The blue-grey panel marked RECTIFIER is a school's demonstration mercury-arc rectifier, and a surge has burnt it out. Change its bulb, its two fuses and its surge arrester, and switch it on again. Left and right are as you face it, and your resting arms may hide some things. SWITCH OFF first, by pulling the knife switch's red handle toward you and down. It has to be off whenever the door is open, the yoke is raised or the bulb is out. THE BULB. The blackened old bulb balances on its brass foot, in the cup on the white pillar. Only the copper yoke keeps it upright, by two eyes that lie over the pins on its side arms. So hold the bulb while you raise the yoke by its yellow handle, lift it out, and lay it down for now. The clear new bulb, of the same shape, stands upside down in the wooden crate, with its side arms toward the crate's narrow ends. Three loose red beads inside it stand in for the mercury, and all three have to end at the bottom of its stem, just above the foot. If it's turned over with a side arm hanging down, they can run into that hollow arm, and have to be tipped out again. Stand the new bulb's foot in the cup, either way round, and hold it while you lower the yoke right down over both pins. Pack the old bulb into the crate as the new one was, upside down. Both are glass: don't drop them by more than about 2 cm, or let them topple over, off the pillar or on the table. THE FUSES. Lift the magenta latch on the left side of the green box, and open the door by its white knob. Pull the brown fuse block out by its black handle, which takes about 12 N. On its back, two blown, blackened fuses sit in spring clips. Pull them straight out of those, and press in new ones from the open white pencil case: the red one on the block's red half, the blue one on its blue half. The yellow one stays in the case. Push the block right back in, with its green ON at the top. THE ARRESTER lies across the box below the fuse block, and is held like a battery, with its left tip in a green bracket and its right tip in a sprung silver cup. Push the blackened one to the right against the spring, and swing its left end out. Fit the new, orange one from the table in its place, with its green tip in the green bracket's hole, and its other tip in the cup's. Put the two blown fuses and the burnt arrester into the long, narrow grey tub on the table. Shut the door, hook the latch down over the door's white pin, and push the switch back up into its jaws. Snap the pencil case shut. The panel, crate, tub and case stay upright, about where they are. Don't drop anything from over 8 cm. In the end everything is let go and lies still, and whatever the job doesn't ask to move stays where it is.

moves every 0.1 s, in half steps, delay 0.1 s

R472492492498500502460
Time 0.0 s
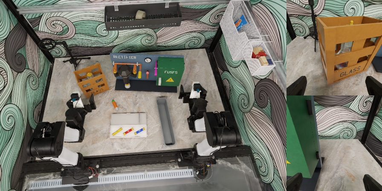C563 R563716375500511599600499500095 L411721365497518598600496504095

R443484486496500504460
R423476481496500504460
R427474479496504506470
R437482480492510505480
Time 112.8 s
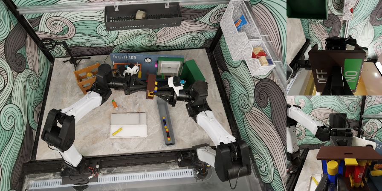C563 R508675343401499515515505599012 L500674351599501486501400504013

R484502505
R482502505
R480500503
R480500501
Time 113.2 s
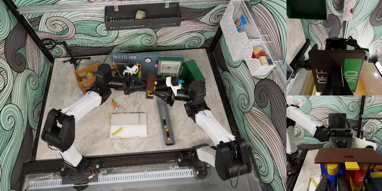C563 R506675344401499516516505599012 L500674351599501486502400504013

R478500499 L504498494
R476502496 L507500492
R476502498 L507500492
R486502499 L504500496
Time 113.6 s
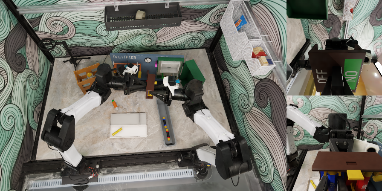C563 R504674345401499516516504599012 L500674351599501486502400504013

R488502499 L504500498
R488502497 L504500496
R488502497 L506500496
R488502497 L506500496
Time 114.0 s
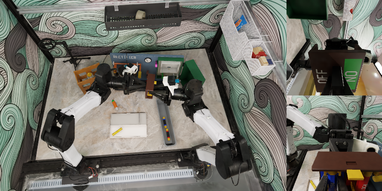C563 R503674345401499516516505599012 L499674351599501486502400505013

R490502497 L506500494
R490502497 L506500494
R490502497 L506500494
R490502497 L506500494
R490502497 L506500494
R490502497 L506500494
R490502497 L506500494
R490502497 L506500494
R500504496498498500514 L506500494
R512504495498498500514 L506500494
R512504495498498500512 L506500494
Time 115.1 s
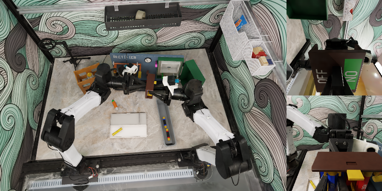C563 R503674345401499516516505599019 L500674351599501486502400505013

R512504497 L496500504
R508502495 L491500507
R508504495 L491500507
R535504492500500498500 L493500508
R563506490502502496500 L493500508
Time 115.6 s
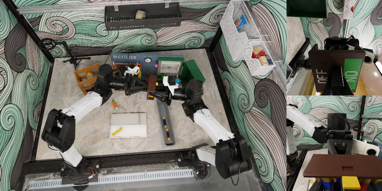C563 R504674345401499516516505599025 L501674350599501485502400504013

R577508487509508489505 L496500506
R577516487511512483505 L496500502
R567526486516516473500 L496500502
R561528492518518467500 L496500502
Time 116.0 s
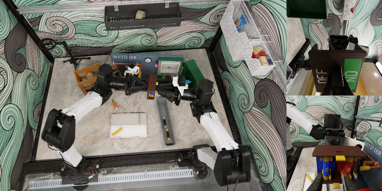C563 R515673345403502524524498597030 L501674350599501486502400504013

R561530494521520461500 L498498500502484498490
R564536496519522459500 L500494498504468496490
R570544499515524455500 L504492498505456492490
R572546497513522453500 L510482503507448490490
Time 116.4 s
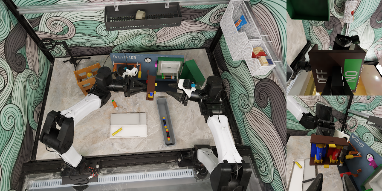C563 R526673347408515537534480592030 L500676350600501493502400505013

R574546495513522451500 L517480509509444489490
R577544493513520451500 L519486519509440489490
R577544491513520451500 L522494530509438489490
R577540491513520451500 L524500536509436489490
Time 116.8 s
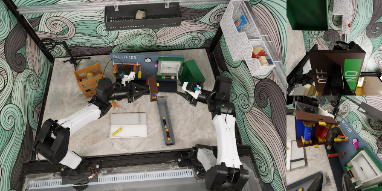C563 R538677349420531551540463584030 L503676347599499515499400502013

R575536491515518451500 L528504538509434487490
R577530493515518451500 L529504540511434487490
R551520491512512465500 L529504542513432487490
R527514492505504478500 L529516548511432489490
